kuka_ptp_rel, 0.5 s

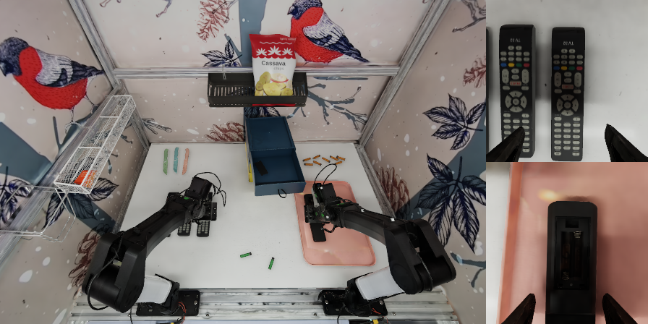R joints 16 86 39 -16 7 12, 312 -235 29, 45 2 -89, 4 -100 0, 67. L joints -20 80 47 -34 -8 -19, 295 221 77, 40 2 -92, 1 -100 -1, 79. Camera -116 53 880, 64 1 -77, 0 -100 -1

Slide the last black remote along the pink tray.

R: PTP_REL {A1 0.09, A2 0.58, A3 -0.34, A4 0.89, A5 0.04, A6 0.09}
R: GRIP(66.0)
L: PTP_REL {A1 0.08, A2 -0.48, A3 1.73, A4 -2.19, A5 0.27, A6 -0.02}
L: GRIP(79.7)
